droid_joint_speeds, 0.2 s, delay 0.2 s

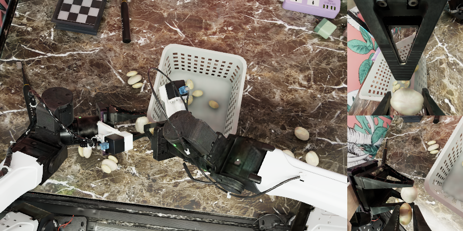R joints 63 77 53 -13 7 48, 203 41 185, 47 63 -62, 33 -77 -54, 17. L joints -20 69 24 16 53 63, 222 72 152, 19 -94 -29, -81 2 -59, 41. Camera -10 -7 883, 33 0 -94, -1 -100 -1

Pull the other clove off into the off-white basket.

[-0.17, 0.03, 0.18, -0.44, 0.27, -0.13, 1.00, 0.01, 0.02, -0.02, 0.11, 0.02, -0.06, 1.00]
